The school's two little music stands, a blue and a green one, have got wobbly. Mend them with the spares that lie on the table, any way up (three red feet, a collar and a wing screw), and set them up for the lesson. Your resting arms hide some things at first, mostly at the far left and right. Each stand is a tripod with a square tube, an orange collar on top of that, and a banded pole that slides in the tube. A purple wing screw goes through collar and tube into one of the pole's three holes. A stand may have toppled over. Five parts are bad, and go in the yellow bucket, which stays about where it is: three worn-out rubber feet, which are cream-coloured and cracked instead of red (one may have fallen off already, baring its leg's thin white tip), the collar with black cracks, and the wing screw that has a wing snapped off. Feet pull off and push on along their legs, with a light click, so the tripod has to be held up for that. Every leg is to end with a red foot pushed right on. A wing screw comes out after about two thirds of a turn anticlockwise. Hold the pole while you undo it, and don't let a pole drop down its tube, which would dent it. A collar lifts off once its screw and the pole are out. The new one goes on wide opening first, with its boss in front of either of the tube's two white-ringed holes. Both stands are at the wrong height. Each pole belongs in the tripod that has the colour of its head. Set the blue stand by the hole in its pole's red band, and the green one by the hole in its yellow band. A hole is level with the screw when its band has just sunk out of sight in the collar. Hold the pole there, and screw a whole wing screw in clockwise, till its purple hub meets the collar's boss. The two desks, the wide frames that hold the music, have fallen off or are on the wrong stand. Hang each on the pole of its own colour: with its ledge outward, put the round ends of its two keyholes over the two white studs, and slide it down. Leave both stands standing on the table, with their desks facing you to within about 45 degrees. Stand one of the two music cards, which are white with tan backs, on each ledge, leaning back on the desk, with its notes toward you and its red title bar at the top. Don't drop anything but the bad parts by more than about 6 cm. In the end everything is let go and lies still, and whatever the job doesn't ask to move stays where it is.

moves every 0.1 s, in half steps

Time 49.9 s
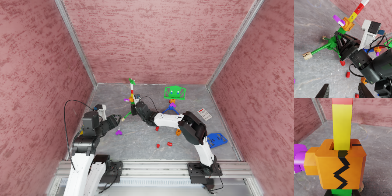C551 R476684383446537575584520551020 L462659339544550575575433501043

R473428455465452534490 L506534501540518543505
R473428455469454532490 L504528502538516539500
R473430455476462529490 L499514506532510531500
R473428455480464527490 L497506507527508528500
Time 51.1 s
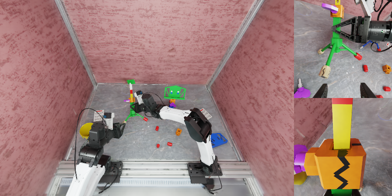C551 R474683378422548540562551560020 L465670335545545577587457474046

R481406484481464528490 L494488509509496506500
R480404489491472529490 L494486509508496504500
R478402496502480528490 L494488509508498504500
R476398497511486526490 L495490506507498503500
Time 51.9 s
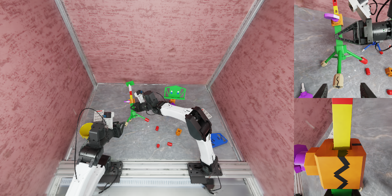C551 R474683375416550524553562558020 L464669337543542580588461473046

R480404509519494523490
R484420509517498520490
R491436509516500516490
R496448508514500512490
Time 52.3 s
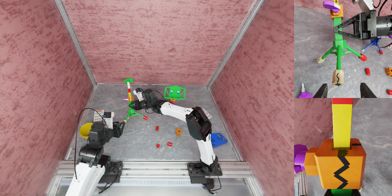C551 R472677375413544524548563561020 L464669337543542580588461473046

R498456504511500509490
R500464503507502507490
R501474502506502505490
R501488502
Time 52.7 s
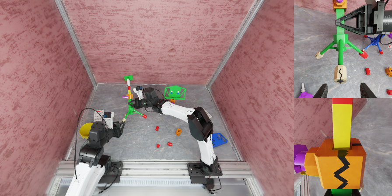C551 R471671376411538525545562564020 L464669337543542580588461473046

R501504502
R503516500
R503520500497502495490
R503520500497502495490
R503520500497502495490
R503520500497502495490
R503520500497502495490
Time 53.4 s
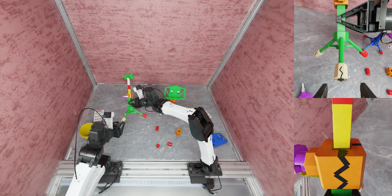C551 R471670376411537526545562565020 L464669337543542580588461473046

R503520500
R504518499
R503518498
R502516499
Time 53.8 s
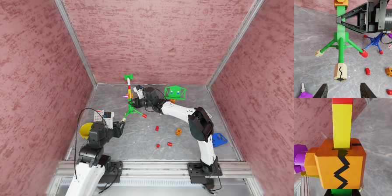C551 R471670376411538527546562564020 L464669337543542580588461473046

R502514499
R500510500
R500508500
R500506500
R500506500
R500506500
R500504500 L504508512
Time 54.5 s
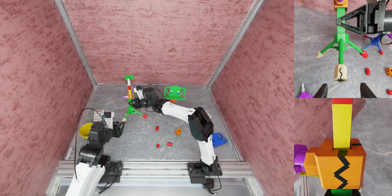C551 R472671376412539526546562564020 L464669337543542580588461473046

R500504500 L506514523501498504500
L509516530
L507514527
L504504527507496503500
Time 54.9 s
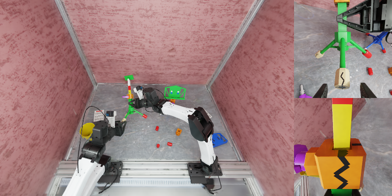C551 R472671376412539526546562564020 L466672340542545579589462474046

L505500524507498500500
L506500523507498500500
L506502523
L507502520
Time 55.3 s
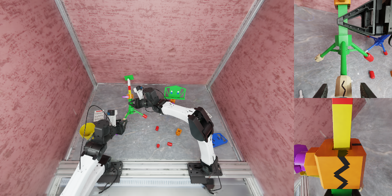C551 R472671376412539526546562564020 L467673342542543580589463473046

L507500517
L504500512
L501498509
L499498506
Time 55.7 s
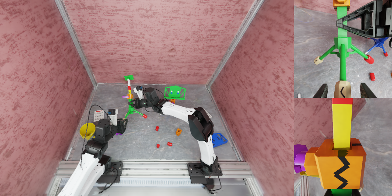C551 R472671376412539526546562564020 L467673344542542580589463473046

L501500504
L500502503
hold
hold
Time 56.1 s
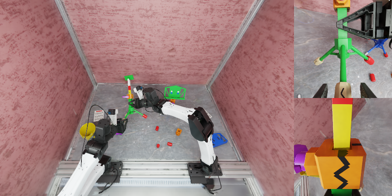C551 R472671376412539526546562564020 L467673344541542581589463473046

hold
L501500502500500500467
L501500502500500500467
L500500500500500500483
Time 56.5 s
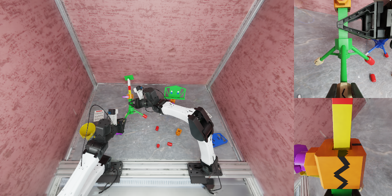C551 R472671376412539526546562564020 L467673345541542581589463474020

L500500500500502500493
L502500499500502500493
L502500499500502500493
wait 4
L502500499500500500488
hold
hold
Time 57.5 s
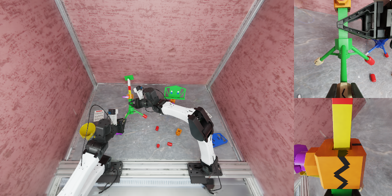C551 R472672376412539526546562564020 L467673345541542581589463474020

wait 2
R501500504 L498502497498500501490
R504500509502504499490 L497504492
R506500515 L498508487496502501490
R508498519503506500490 L496510483494502502490
R508498519504506499490 L492514471491502501490
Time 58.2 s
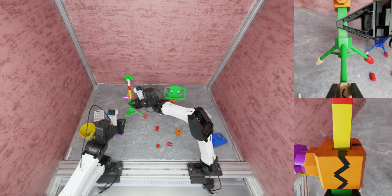C551 R472672376412539526546562563020 L467673343541543581589463474020

R508496519504506499490 L492514461490502503490
R507494517503506500490 L493514466490502503490
R505492511 L493510466491502501490
R502492506503504500490 L491504470496502501490
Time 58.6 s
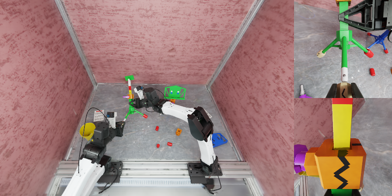C551 R472673377412540526547562563020 L466674339541544580589463474020

R498492501 L491496470
R498492501 L494496477
R497492500501500502490 L496498481
R496492498 L495494482500502503490
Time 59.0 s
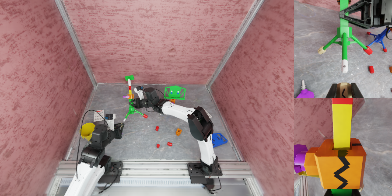C551 R472673377412540526547562563020 L465674336541544580589462475020

R495492496 L495486482
R494492495 L492480481506502501490
R493492493 L493480483
R495492493 L495482486
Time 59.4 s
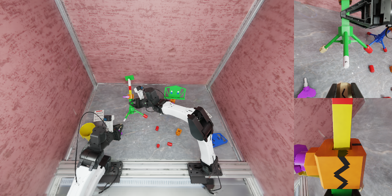C551 R472673377412540526547562563020 L463674334541543580589462475020

R498492497 L500482490
R499492498 L501482492
R497490500 L501482494
R497488500 L501480494
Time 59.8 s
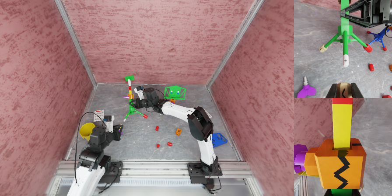C551 R472673377412540526547562563020 L464674334541544580589462475020

R497488500 L501480494
R497488500 L499482496
R497490500 L500492497
R497490500
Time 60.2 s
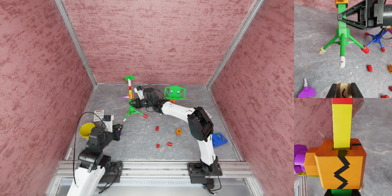C551 R472673377412540527547562563020 L464671333542543580589463473020

R498490497
R498492497
R499492498
R500492500
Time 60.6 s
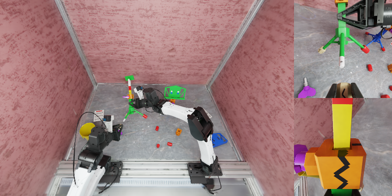C551 R472673377412540527547562563020 L464672333542543580589463473020

R500492500
R501494502
R500494500
R500492500
R500494500
R500494500
R500494500
R500494500
R500494500 L474506498492494506490
R500494500 L450512499483490510490
R500494500 L424514500475486517490
R500494500 L424516497472490520490
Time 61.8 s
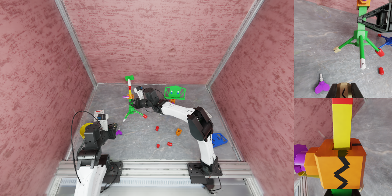C551 R472673377412540527547562563020 L452672335528550582594467488020

R500494500 L454516491477500516490
R500494500 L458516493480502517490
R500494500 L451512496482500520490
R501494502 L441508500482494520490
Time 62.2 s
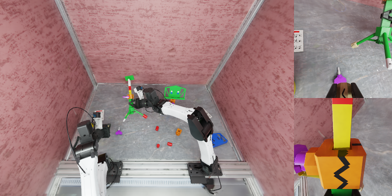C551 R472673377412540527547562563020 L442674335518561577597475498020

R500496500 L433508503481492521490
R500494500 L431508502479490522490
R500494500 L435506502482490520490
R500494500 L427512498478488521490
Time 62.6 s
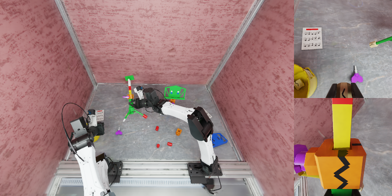C551 R472673377412540527547562563020 L431674336507569572599484506020

R500494500 L421516495475486520490
R500496500 L428514495477486516490
R500496500 L428520495476486515490
R500496500 L434520493476488512490
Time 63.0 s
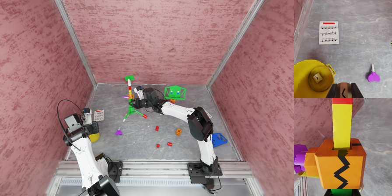C551 R472673377412540527547562563020 L420677336497577564599491515020

R501496502 L434520493475488510490
R501496502 L452510495481492508490
R500496500 L461510493485492506490
R500496500 L465510493486492505490
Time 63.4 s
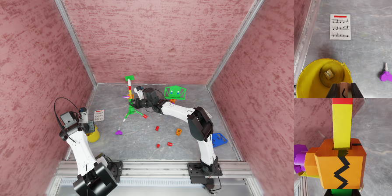C551 R472673377412540527547562563020 L413680336493582556598495519020

R500496500 L464508494488492504490
L467510494488494504490
L472508495490494503490
L475506496490494503490
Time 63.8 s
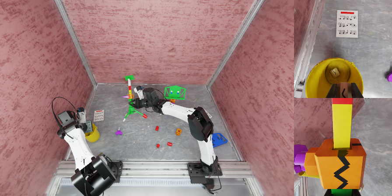C551 R472672377412539527547562563020 L409681336491585552597497522020

L475504496490494503490
L475506496490494503490
L478506496492494503490
L484504494494496502490
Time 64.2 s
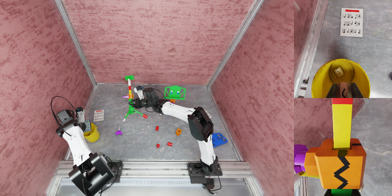C551 R472672377412539527547562563020 L407682336489586549597499524020

L489502495
L490500497
L493500497
L493500497
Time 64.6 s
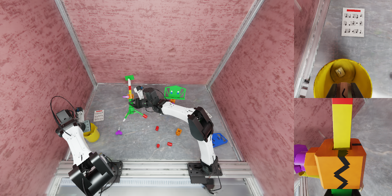C551 R472672377412539527547562563020 L406682336488587549597499524020

L495502496
L498502497
hold
hold
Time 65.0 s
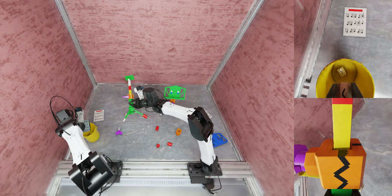C551 R472672377412539527547562563020 L405682336488587548597500525020

hold
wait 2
R526484499500504500490 L502502499499500498520
R553470495499508498490 L502502499499500498520
R575458491499514498490 L500500500500500500515
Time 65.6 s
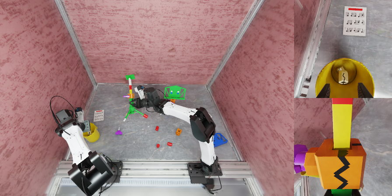C551 R474668375412538528547561563020 L405682335488587547597500525039

R563472492498512497490
R569486500494514495490
R577508502490516490490
R590522495485518486490
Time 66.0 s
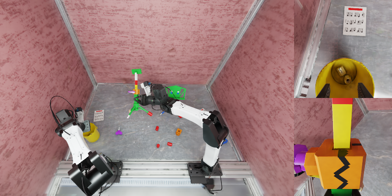C551 R484656374412534535548561563020 L405682335488587547597500525039

R569534498484516484490
R568520496486516488490 L517494496495498496500
R570512495488516489490 L534488493487496492500
R585512489485516489490 L546482489482494488500
